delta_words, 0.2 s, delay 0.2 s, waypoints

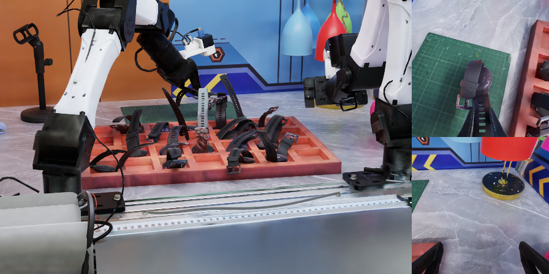R 289 389 1545, -5 40 92, 100 -4 7, 96. L -25 389 1596, 57 77 30, 47 -1 -88, 19. Camera 471, 0 30 95, 100 0 0

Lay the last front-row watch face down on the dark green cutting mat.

R right 0 tipaway 0 L right 3 down 20 away 5 tipaway 1 cw 1 tipright 2 close 5
